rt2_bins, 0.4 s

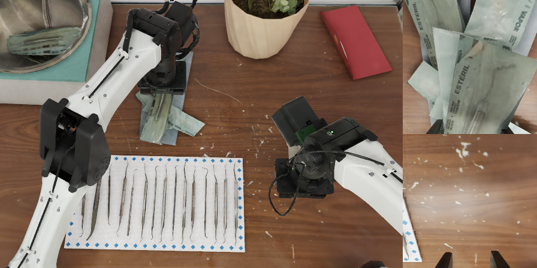R 205 -198 88, -1 0 -100, -3 -100 0, 35. L 447 73 56, 6 4 -100, 1 -100 -4, 47. Camera -2 -1 850, 40 -1 -92, -1 -100 1

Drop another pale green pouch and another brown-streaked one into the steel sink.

0 128 128 128 128 128 128 157 127 128 152 155 112 78 248
